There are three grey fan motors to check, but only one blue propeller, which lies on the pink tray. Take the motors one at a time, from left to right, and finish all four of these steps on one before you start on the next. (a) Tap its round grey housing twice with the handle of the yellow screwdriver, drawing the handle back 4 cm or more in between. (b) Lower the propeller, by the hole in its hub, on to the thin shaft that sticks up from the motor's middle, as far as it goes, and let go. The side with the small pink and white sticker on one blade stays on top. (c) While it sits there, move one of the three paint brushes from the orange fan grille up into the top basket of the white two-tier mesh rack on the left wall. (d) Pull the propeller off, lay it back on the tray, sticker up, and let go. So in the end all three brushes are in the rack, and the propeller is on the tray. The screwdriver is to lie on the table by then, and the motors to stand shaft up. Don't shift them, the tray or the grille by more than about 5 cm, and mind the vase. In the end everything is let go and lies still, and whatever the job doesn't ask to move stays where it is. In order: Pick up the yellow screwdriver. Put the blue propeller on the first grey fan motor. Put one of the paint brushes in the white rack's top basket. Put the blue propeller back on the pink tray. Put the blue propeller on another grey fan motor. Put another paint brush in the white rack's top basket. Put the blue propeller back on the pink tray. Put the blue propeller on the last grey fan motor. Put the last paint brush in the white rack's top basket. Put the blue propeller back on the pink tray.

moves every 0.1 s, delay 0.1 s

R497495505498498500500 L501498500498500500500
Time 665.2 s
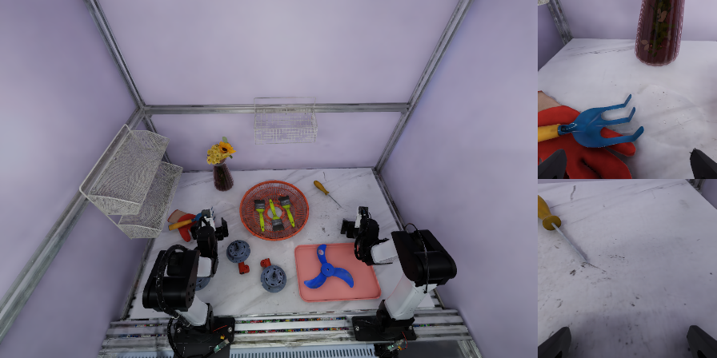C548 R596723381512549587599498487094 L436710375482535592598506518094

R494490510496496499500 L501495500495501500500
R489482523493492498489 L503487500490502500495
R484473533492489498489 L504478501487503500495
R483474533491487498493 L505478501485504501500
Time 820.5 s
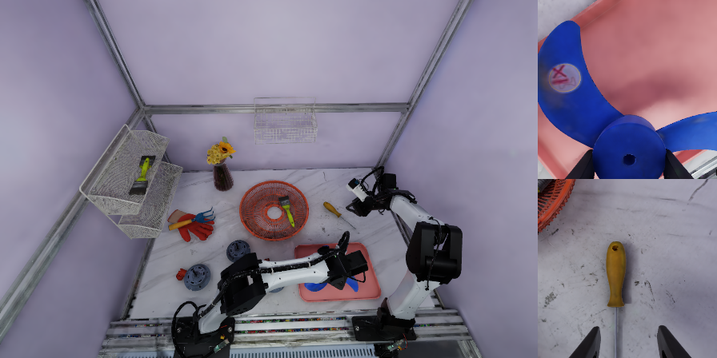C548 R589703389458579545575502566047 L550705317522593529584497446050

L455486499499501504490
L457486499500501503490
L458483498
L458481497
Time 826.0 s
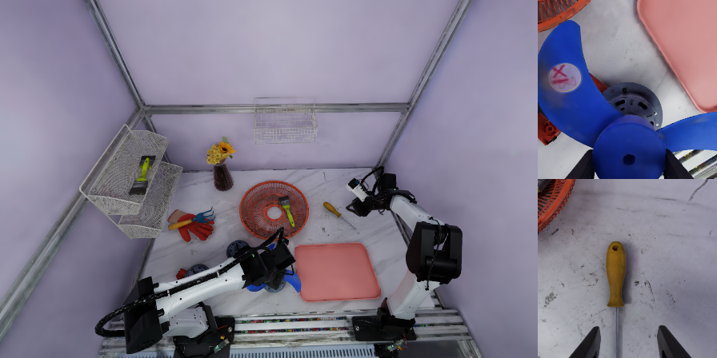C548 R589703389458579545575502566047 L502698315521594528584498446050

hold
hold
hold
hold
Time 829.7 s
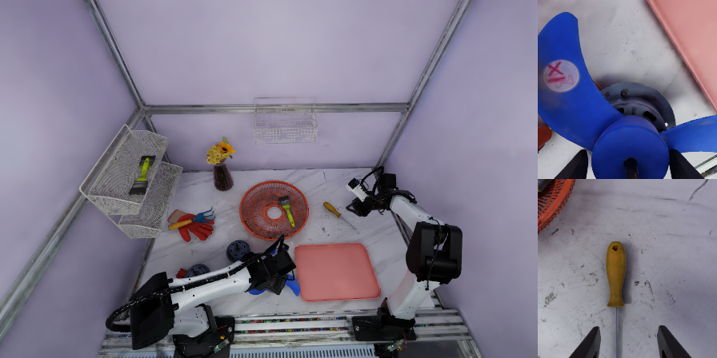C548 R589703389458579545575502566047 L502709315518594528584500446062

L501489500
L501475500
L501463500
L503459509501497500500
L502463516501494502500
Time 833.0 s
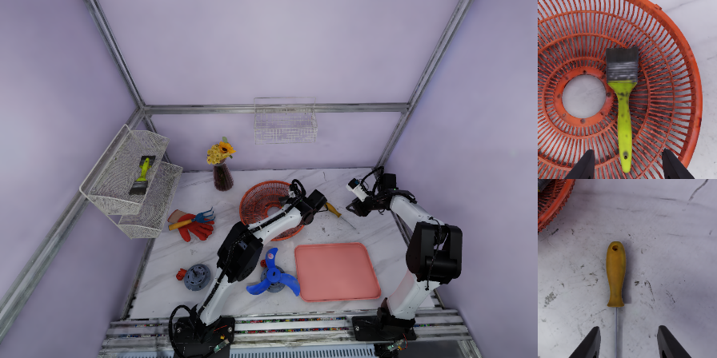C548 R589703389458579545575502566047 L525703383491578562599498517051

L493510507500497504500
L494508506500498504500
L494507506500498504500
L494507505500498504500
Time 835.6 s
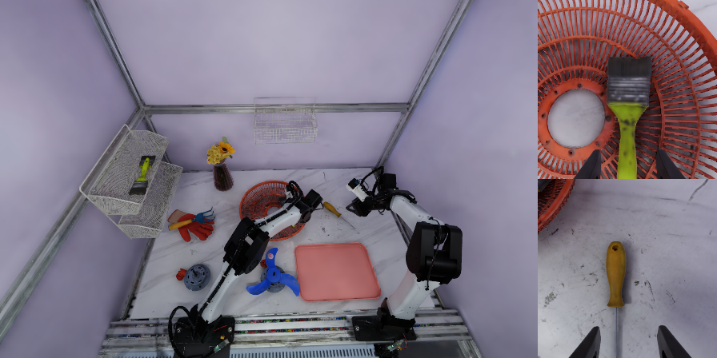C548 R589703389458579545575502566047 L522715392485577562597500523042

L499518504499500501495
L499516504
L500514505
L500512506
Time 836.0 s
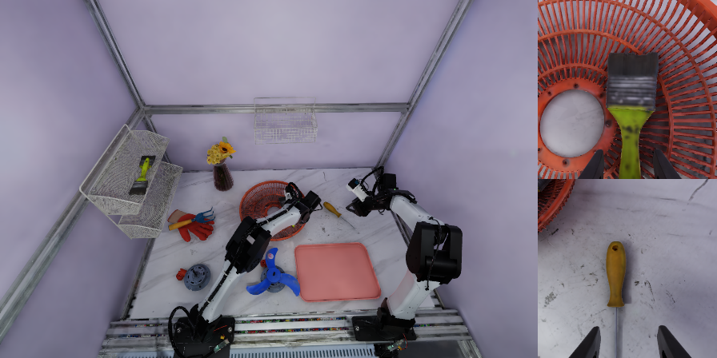C548 R589703389458579545575502566047 L522718393484578561597501524037

L501511506
L501509505
L501509504
L502508503
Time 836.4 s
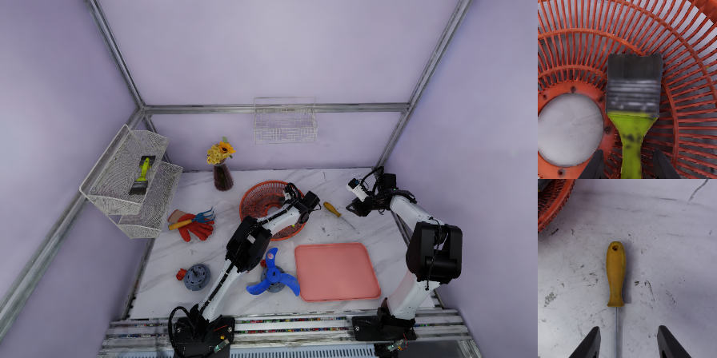C548 R589703389458579545575502566047 L521720394484577561597501524037

L502508502
L502507501
L502506501
L502506501
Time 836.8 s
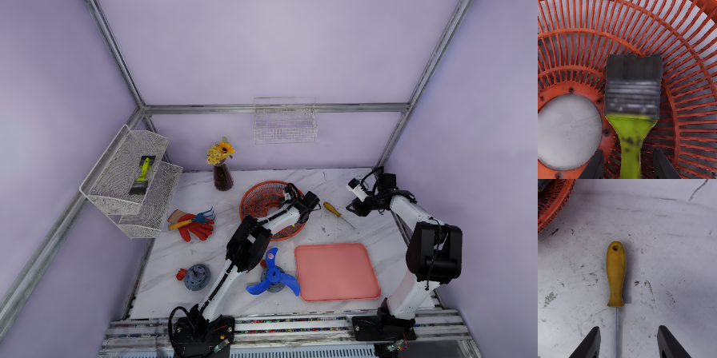C548 R589703389458579545575502566047 L521721394484577561597501524037

L501506501
L501505501
L500505500
L500504499
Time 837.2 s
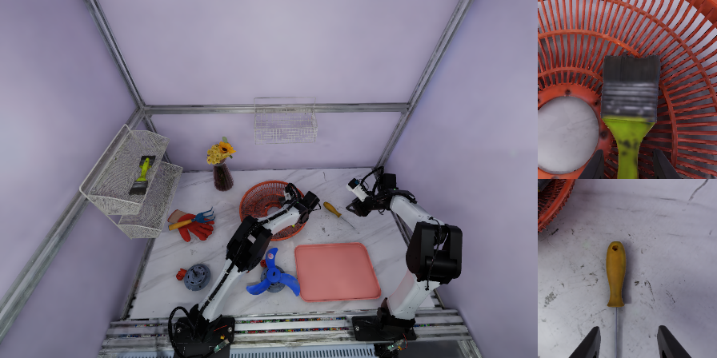C548 R589703389458579545575502566047 L522721395485577562597501523037

L500504498
L500504497
L500503497
L500503498
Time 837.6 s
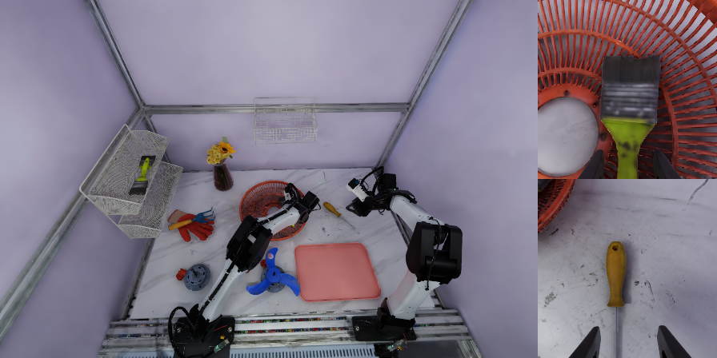C548 R589703389458579545575502566047 L521722395484577562597501523037

hold
hold
L500501499499501500463
L500500499500500500463
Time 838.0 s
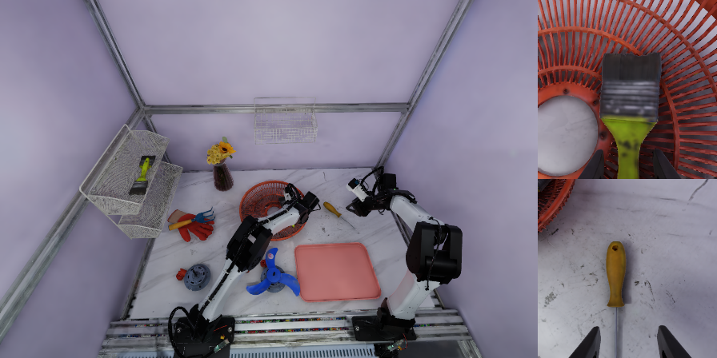C548 R589703389458579545575502566047 L521722395485577562597501523015

L500500499500500500485
L500500499500500500486
L500500499500500500486
L500489499
L500478500
L498459499
L495439499
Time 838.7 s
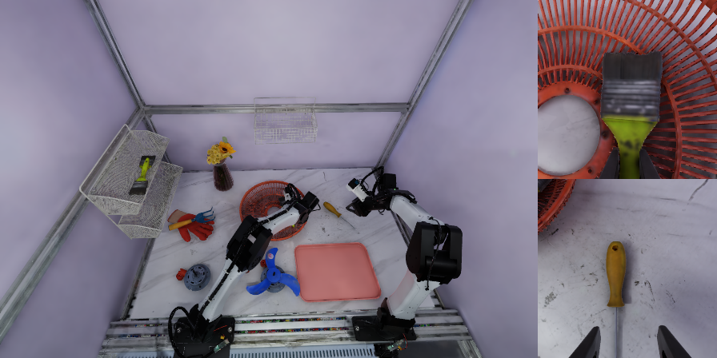C548 R589703389458579545575502566047 L521722394484578561597502523015

L482426498503501499490
L467417496504501498490
L469429497504501498490
L460432497505501498490
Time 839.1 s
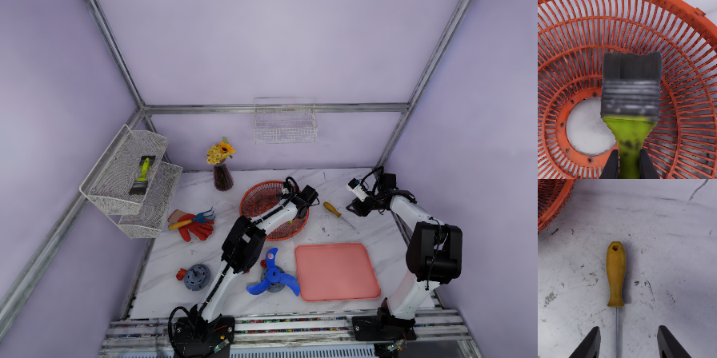C548 R589703389458579545575502566047 L516709393484579560598504522015

L454442493505502499490
L445445487504503500490
L443436491506503498490
L444427495509503496490
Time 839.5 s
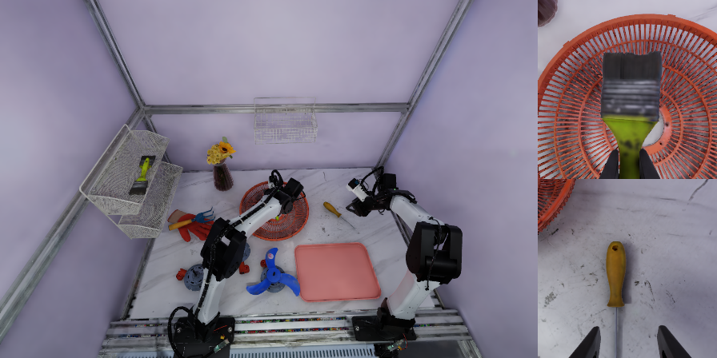C548 R589703389458579545575502566047 L500698389482579559597506522015

L445428495509504496490
L446432492508505497490
L446437490507505498490
L445441487506506499490
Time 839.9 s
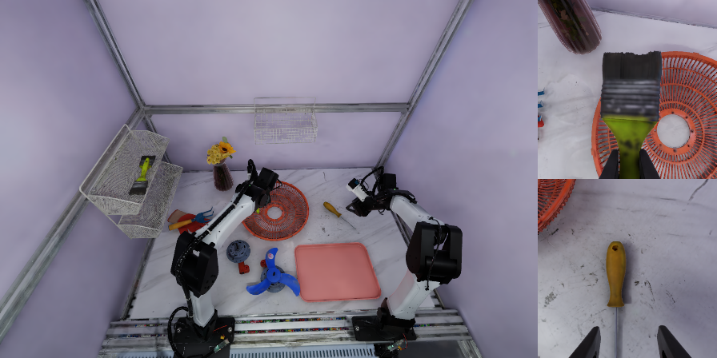C548 R589703389458579545575502566047 L479678387485575564598501521015

L445443485505506500490
L445443484504506500490
L445443484504506500490
L446440484505507500490
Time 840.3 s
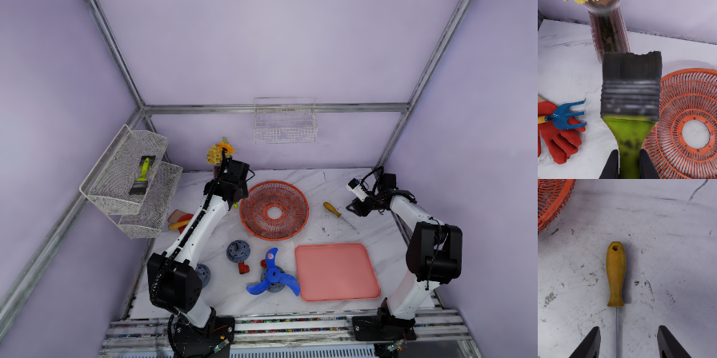C548 R589703389458579545575502566047 L459666384485575565598502521015

L447435484507508500490
L449433482508508500490
L450434481508508500490
L452436481507509500490
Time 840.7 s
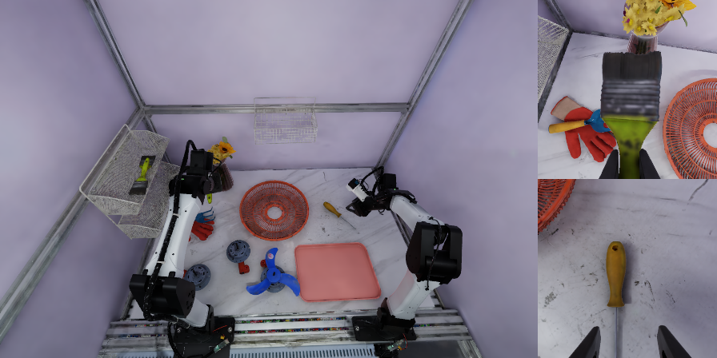C548 R589703389458579545575502566047 L439651381486573567598501520015

L453438480506509500490
L460447483505509500490
L467461487503510500490
L472475491502510500490
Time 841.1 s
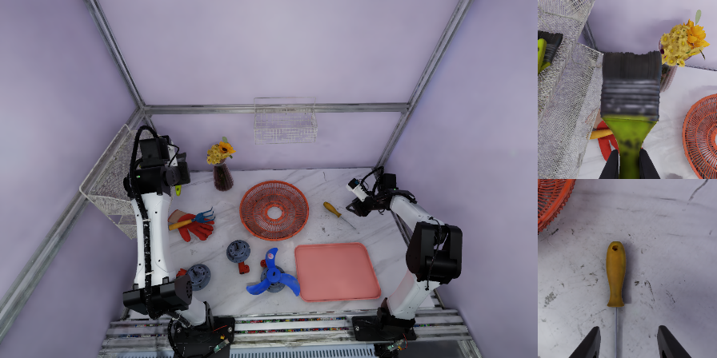C548 R589703389458579545575502566047 L420634376486568571598501519015

L473479494504509500490
L472480497507508501490
L470478500510507501490
L469478504512507502490
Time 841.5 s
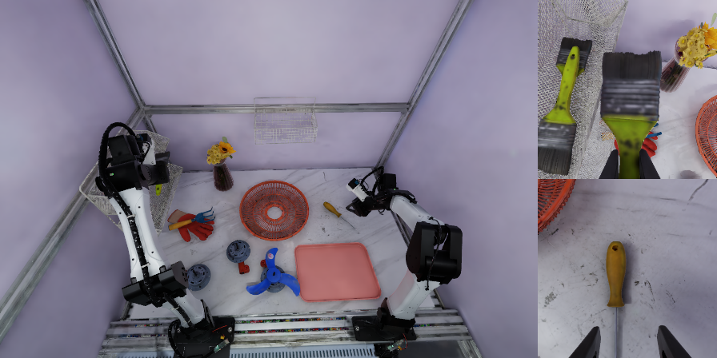C548 R589703389458579545575502566047 L407633375488569571599499517015

L467477508513506502490
L467476512515506503490
L465473514516506504490
L467477516515506505490
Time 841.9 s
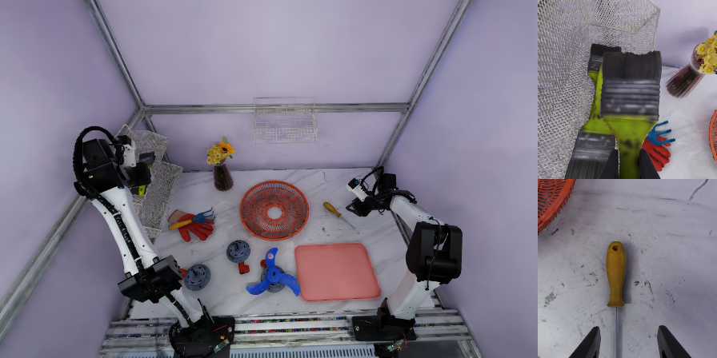C548 R589703389458579545575502566047 L393634376489566575599497517015

L468481518513506505490
L480493519508506504490
L490499519504506504490
L499498515503505504490
